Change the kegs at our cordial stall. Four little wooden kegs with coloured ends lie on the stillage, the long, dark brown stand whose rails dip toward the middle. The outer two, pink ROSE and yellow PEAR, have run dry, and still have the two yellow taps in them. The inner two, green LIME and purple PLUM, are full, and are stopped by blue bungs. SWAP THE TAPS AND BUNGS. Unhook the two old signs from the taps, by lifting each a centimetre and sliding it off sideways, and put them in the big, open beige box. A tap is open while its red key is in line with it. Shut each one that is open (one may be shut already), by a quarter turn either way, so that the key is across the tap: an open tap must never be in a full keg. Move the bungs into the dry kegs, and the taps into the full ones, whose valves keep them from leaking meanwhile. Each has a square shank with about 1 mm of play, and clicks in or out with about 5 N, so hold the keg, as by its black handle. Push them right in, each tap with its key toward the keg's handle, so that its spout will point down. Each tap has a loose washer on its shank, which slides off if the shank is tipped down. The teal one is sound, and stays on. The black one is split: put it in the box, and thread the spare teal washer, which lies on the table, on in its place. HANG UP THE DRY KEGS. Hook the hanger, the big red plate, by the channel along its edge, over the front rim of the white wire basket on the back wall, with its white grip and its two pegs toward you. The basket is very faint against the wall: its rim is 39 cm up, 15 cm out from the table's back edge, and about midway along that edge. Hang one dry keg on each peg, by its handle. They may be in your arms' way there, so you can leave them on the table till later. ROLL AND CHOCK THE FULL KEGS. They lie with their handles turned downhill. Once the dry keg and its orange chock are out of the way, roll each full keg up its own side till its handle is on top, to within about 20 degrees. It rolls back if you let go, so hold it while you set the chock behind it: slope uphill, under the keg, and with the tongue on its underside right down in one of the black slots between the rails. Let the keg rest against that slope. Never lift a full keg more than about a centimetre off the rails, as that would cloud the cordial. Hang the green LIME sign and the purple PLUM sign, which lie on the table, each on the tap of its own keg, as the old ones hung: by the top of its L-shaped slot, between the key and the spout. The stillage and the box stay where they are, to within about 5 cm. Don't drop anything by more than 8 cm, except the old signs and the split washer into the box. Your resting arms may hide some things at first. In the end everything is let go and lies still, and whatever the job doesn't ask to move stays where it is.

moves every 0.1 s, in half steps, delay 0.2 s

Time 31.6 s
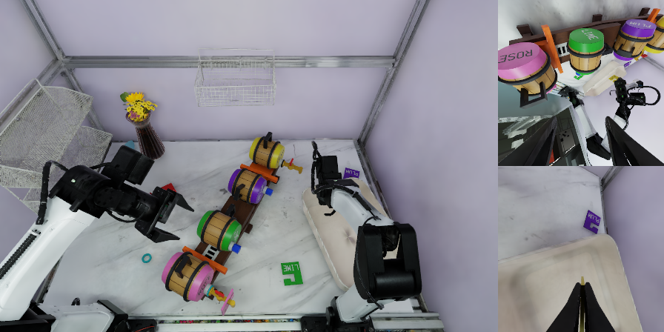C550 R580692378546574549588453489004 L464651326563578505541462583067

R497496505 L482530439468492485500
R497496505 L488522449472494486500
L490520457475496487500
L492516463477496488500
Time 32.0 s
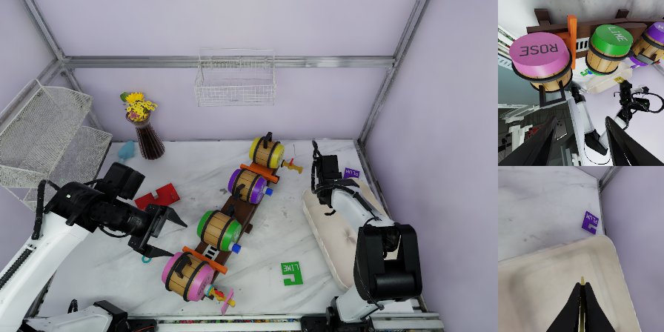C550 R580691378547573549587453488004 L460657319566575499535471589067

R499506498 L493512466480498492500
R499506498 L496508468481498494500
R499506498 L496508468483498493500
R499506498 L494510468481498494500
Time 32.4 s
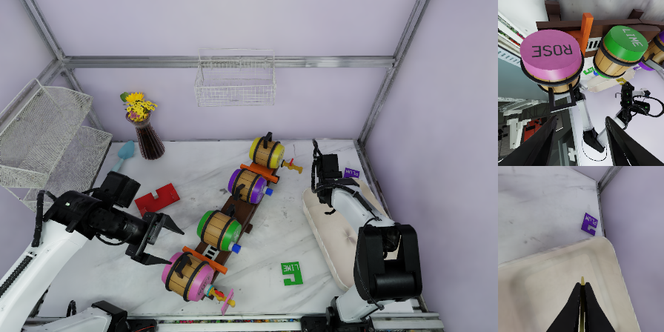C550 R580691379547573550587453488004 L459660316569572496531475592067

R499506498 L492510469481498494500
R501506497 L495506472484500495500
R499506498 L497502472486500496500
R499506498 L500500473488502496500
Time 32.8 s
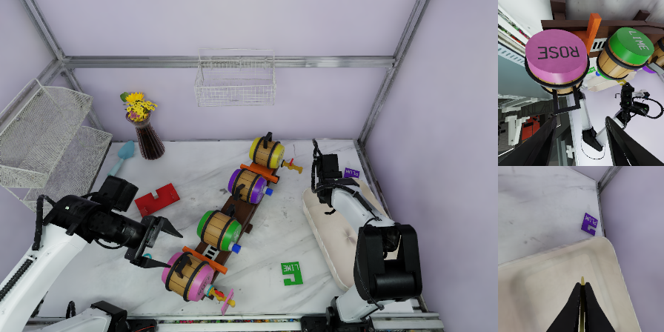C550 R580691379547573550587453487004 L458663315571570495528478593067

R499506498 L498498475488502496500
R501504497 L499498477487502498500
L499498477487502498500
L500500481489502499500
